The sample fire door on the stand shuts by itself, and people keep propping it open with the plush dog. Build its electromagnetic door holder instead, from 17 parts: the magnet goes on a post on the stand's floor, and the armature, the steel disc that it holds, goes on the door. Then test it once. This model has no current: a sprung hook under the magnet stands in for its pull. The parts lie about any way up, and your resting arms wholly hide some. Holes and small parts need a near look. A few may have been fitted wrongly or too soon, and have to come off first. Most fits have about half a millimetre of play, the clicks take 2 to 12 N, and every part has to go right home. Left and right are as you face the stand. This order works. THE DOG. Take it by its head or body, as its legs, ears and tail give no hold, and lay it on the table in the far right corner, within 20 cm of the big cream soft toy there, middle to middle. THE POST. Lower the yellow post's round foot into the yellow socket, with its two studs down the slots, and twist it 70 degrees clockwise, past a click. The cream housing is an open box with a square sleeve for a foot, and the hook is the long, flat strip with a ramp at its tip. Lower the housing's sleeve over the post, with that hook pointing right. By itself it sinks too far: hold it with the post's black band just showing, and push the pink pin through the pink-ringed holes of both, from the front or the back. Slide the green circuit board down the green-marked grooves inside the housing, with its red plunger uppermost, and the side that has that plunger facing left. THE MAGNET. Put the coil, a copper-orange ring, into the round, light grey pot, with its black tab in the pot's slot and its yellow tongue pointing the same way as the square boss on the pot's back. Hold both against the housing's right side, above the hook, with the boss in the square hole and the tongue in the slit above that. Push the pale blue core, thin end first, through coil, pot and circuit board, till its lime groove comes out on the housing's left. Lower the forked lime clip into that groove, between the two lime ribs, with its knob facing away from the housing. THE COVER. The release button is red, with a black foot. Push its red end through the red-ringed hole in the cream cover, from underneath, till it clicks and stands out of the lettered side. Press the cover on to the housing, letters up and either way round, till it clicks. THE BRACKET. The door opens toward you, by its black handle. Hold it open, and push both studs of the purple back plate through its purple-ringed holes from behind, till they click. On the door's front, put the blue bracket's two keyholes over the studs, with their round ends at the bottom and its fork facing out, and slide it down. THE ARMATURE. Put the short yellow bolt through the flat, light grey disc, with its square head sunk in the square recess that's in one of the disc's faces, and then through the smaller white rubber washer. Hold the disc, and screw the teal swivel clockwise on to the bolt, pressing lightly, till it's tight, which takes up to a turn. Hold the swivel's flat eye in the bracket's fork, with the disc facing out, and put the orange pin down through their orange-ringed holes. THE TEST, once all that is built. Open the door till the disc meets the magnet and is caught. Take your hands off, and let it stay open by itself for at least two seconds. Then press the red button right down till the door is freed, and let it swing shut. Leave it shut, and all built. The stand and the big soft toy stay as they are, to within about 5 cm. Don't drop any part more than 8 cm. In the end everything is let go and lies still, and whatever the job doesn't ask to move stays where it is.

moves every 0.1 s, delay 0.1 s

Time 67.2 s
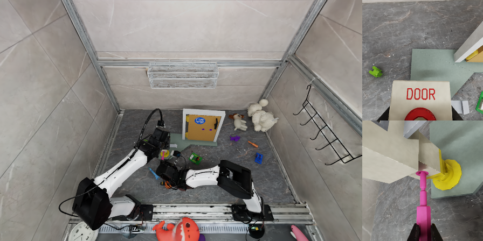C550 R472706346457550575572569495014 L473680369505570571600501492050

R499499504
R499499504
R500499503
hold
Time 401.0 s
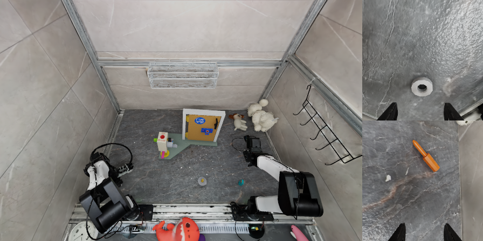C550 R616709359549574546583444502044 L410716318499600500561501421051

R489513470474477500500
R489513468474477501500
R488512467475477502500
R488511466475477503500
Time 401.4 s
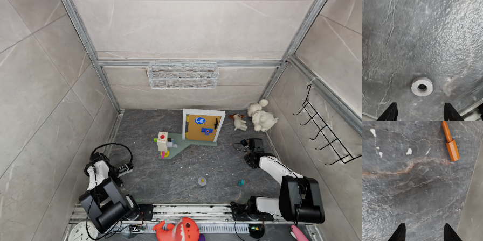C550 R614711352541582539579446529044 L410716318499600500561501421051

R486510464476477504500
R485509463476476505500
R484509461476476506500
R483508460476475507500
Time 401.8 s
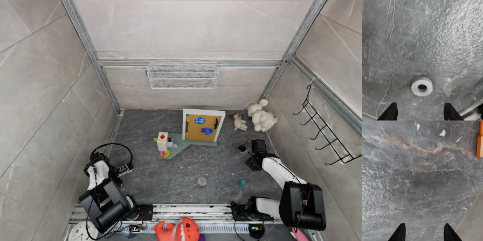C550 R611711345533589531573455552044 L410716318499600500561501421051

R482508459477475508500
R480506458478475509500
R479505456478475510500
R479503456479475511500
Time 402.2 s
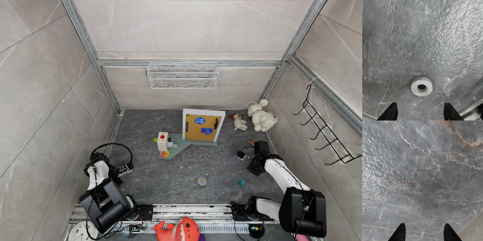C550 R608711336524595522562468572044 L410716318499600500561501421051

R479503458480477511500
R481503463482481510500
R482502466484483510500
R484501469486486509500
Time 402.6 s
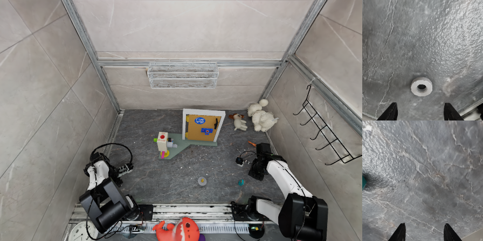C550 R605711329514598514549481585044 L410716318499600500561501421051

R485500471488488509500
R486500474489489508500
R488502477490491507500
R488502478490492507500
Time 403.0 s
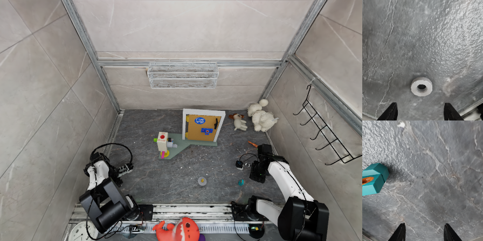C550 R603710325509599510541487590044 L410716318499600500561501421051

R488501478490492507500
R488500477490492508500
R488500478491493507500
R489501480491494507500
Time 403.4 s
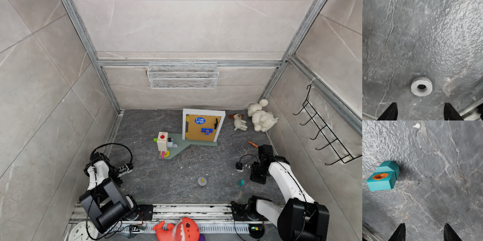C550 R602709323507599508537490592044 L410716318499600500561501421051

R490502482492496506500
R491503484492497506500
R491503485492497505500
R491503485492497505500
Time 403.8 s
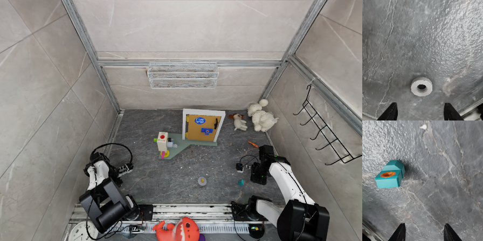C550 R602709322505600508535491593044 L410716318499600500561501421051

R491503485492497505500
R492503487493498504500
R494503490494498503500
R497502493496499502500
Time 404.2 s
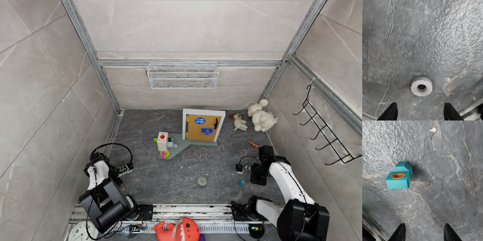C550 R600709320502600504534495594044 L410716318499600500561501421051

R499501496
hold
hold
hold
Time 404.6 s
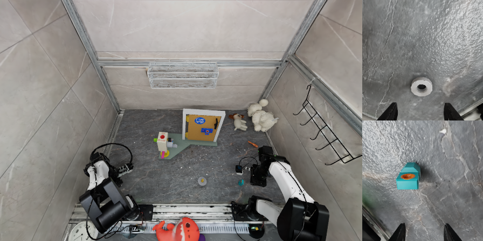C550 R600710318501600501533499594044 L410716318499600500561501421051

hold
L500502502
L500504503
L500507504
L500510505
L499512505
L498513505
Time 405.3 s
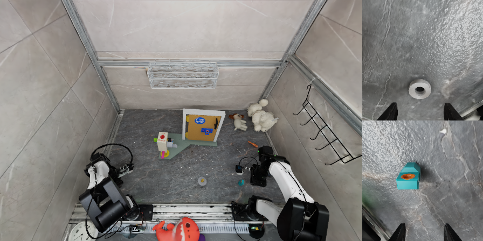C550 R600710318501600501533499594044 L410718317500600499562499421051

L497513505
L496512505
L495509505
L496508505
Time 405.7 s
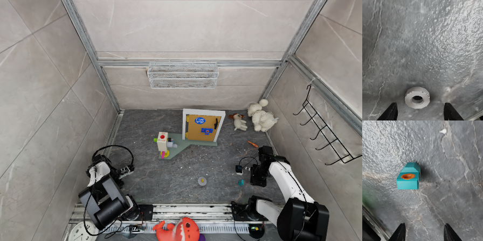C550 R600710318501600501533499594044 L410721317501600499562499421051

L497509505
L498509504
L499508503
L498508503500501501500
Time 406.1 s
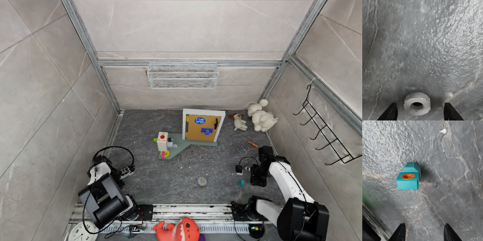C550 R600710318501600501533499594044 L410723317500600499562499421051

L498506504
L498504504
L497503504
L497502503
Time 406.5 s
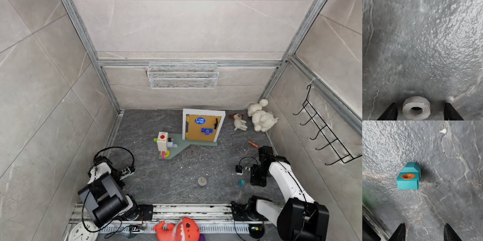C550 R600709318501600501533499594044 L411724317500600499562499421051

L498502503
L498502503
L498502502
L498501501
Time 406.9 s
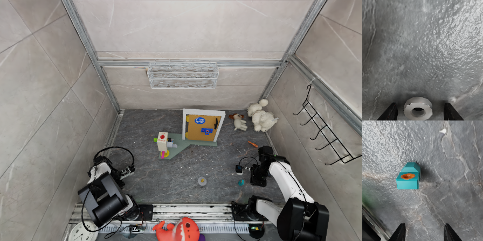C550 R600709318501600501533499594044 L410725317500600499562499421051

hold
hold
hold
L500500500500501500460
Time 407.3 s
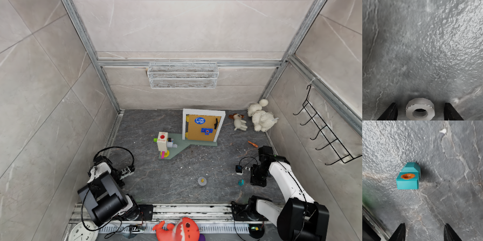C550 R600709318501600501533499594044 L410725318500600500562500421051

L500500500500501500460
L500500500500500500468
L500500500500500500472
L500500500500500500472
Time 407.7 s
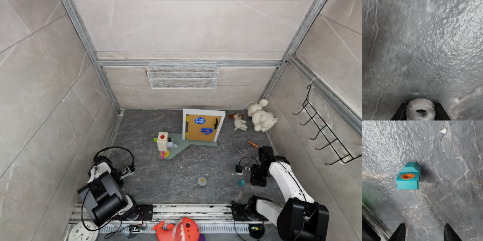C550 R600709318501600501533499594044 L410725318500600500562500421029

L500500500500500500472
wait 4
L502490497499500499490
L504480495498500498490
L510469494497500498490
L514462495498501498490
L529460494498504498490
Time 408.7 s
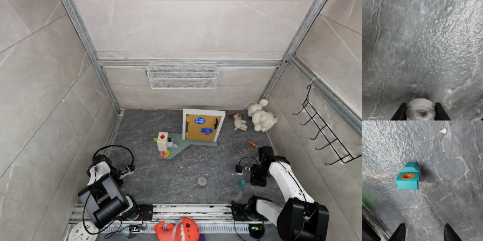C550 R600709318501600501533499594044 L411720318500600499561499421029

L541462491497506498490
L548466491497508498490
L546470492497506498490
L538476492497504498490
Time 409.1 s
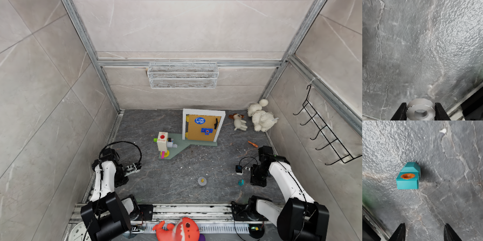C550 R600709318501600501533499594044 L423709318499600500549500413029

L537478494498503498490
L538478497499504499490
L537478499500505499490
L538479500500505499490
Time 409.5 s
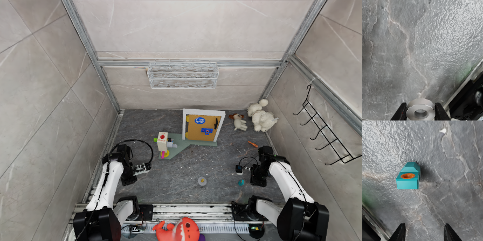C550 R600709318501600501533499594044 L436704318500600499537499407029

L538480500500505499490
L538482500499505499490
L539484501499506499490
L540484502499506499490
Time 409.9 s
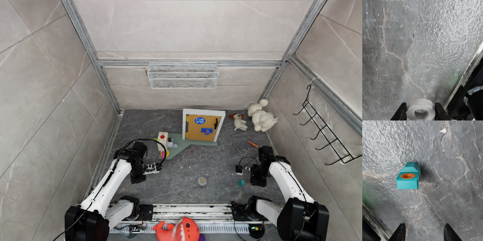C550 R600709318501600501533499594044 L449699319499600499524499403029

L540485502500507498490
L541485504501507497490
L542487505502508497490
L544487506503509496490
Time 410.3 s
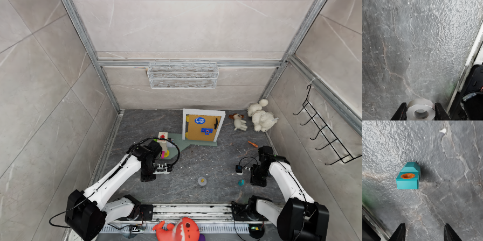C550 R600709318501600501533499594044 L462696320499600499509499400029

L534490506503506496490
L535491506502506495490
L539491505502508496490
L546491506501511496490
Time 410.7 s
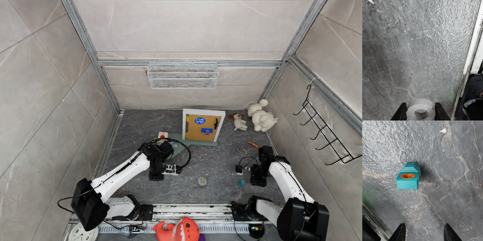C550 R600709318501600501533499594044 L473694320499600500497500400029

L550492505501513496490
L549493505501513496490
L547494504501513496490
L548496503501514496490
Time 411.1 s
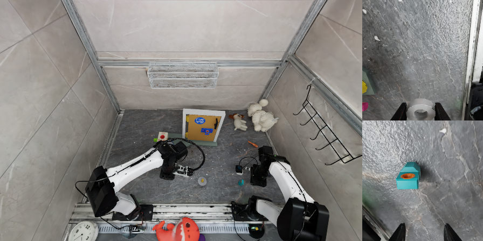C550 R600709318501600501533499594044 L487693321499600500482500402029

L549497503501515496490
L547498503500516496490
L548499503500516496490
L547501503500516496490
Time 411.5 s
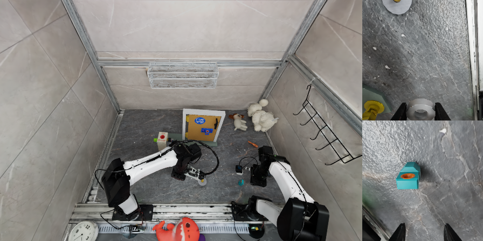C550 R600709318501600501533499594044 L501694321499600500466500406029

L546501502500515496490
L546503502500515496490
L547505502500515497490
L545505502500514497490
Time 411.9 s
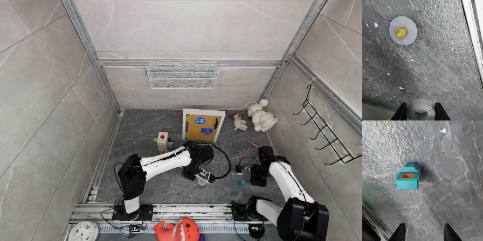C550 R600709318501600501533499594044 L515697322500600500452500412029

L545509502500513496490
L541510502500511496490
L538510503500510495490
L527505503500507495490
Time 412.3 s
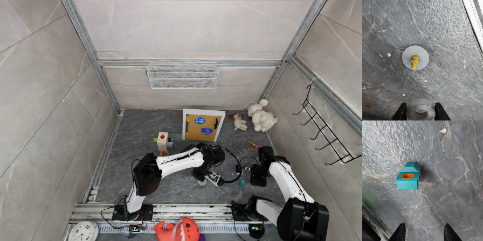C550 R600709318501600501533499594044 L528701322500600501442500419029

L516508501499504497490
L509509500
L508512500499501498490
L506515499499500499490
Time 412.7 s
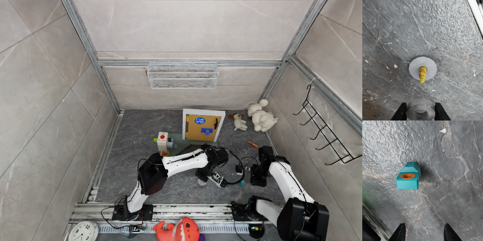C550 R600709318501600501533499594044 L532704323501600501438502421029

L504515498
L503513498498500500490
L502511499
L502511499499499500490
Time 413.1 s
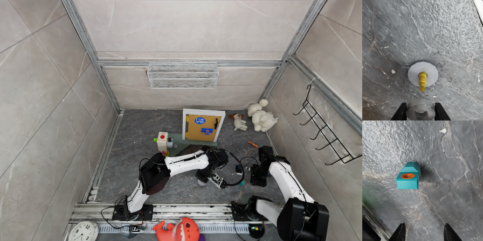C550 R600709318501600501533499594044 L532708322500600501438501421029

L500511499
L501510499
L501507499
L502504500
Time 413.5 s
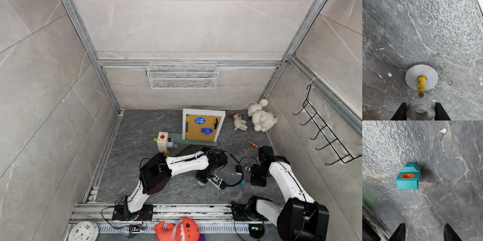C550 R600709318501600501533499594044 L532711322500600500438500421029

L502502500
L502502500
L502502499
L501502499
hold
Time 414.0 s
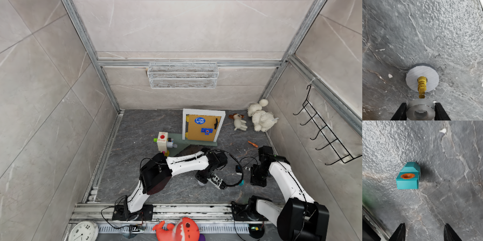C550 R600709318501600501533499594044 L532712322500600501438501421029

hold
hold
hold
hold
hold
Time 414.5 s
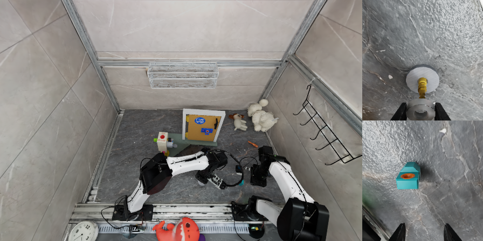C550 R600709318501600501533499594044 L532712322500600500439500421029

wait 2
L500502500500500501490
L500505500500500502490
L500507500
L500508500500501502490
L500506500
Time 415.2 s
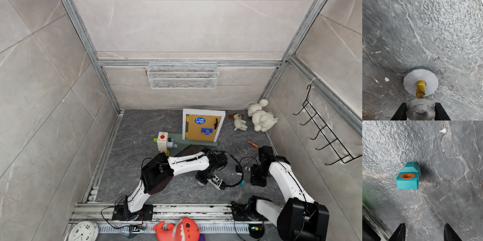C550 R600709318501600501533499594044 L532714322499600499439498421029

L501506501
L501507501
L501505501
L500503501
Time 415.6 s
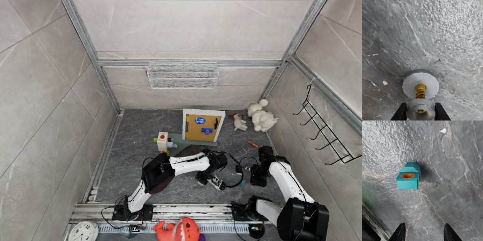C550 R600709318501600501533499594044 L532716322498600499439498421029

hold
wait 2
L500501500
L500501500501502500490
L500502500
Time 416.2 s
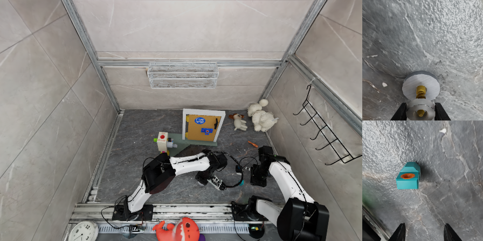C550 R600709318501600501533499594044 L532716322498600499439498421029

L500502500
hold
hold
hold
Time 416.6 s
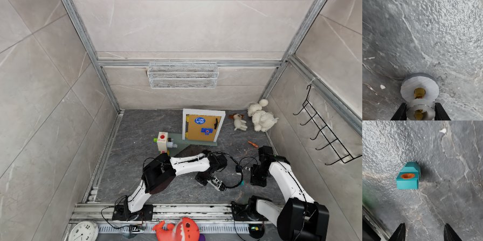C550 R600709318501600501533499594044 L532717321498600499438498421029

hold
L500500502501502500490
L500500503
L500501503
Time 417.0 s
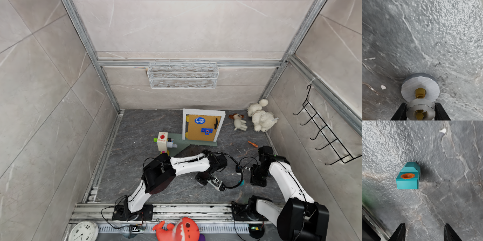C550 R600709318501600501533499594044 L532717322499600499438499422029

L500502502
L500503502
L499504501
L499505501
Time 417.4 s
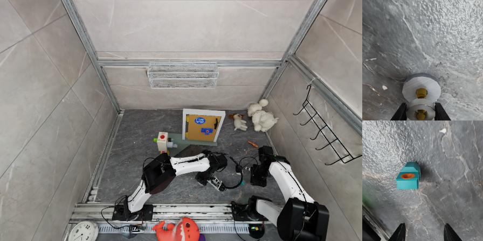C550 R600709318501600501533499594044 L532717322499600500437499423029

L499505501
L500506502
L500508502
L500510502
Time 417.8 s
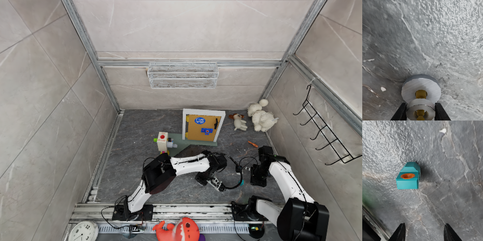C550 R600709318501600501533499594044 L532718322499600500437499423029

L500511501
L500510501
L500509501
L500506502
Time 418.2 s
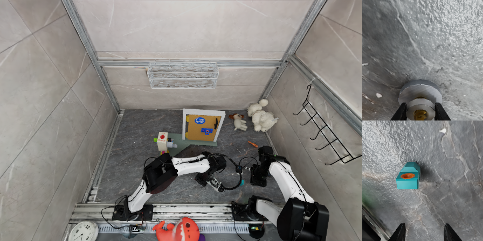C550 R600709318501600501533499594044 L532721322498600500437499423029

L501504502
L501503502
L500502501
L500502501
